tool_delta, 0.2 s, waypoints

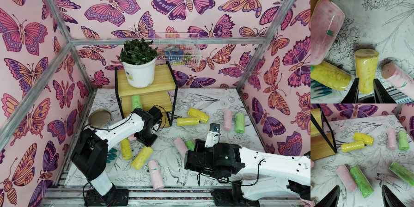R 215 618 299, 14 59 79, 98 0 -17, 66. L -54 761 364, 1 100 1, 82 0 -57, 21. Camera 867, -1 77 64, 100 1 0

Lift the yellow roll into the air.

R501500500499499500500 L492500503500496500500
